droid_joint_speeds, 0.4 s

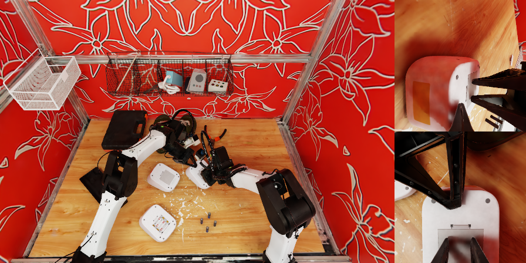R joints 27 104 55 -3 -12 -14, 374 -82 51, 45 44 -77, 70 -71 0, 24. L joints -27 145 126 -63 45 5, 406 -36 65, -22 -68 -69, -49 -54 69, 0. Camera -110 -45 873, 67 0 -75, 0 -100 0

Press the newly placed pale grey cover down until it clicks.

[-0.01, -0.14, 0.07, -0.01, 0.00, -0.01, 0.75, 0.01, -0.12, 0.06, -0.13, 0.12, -0.01, 1.00]
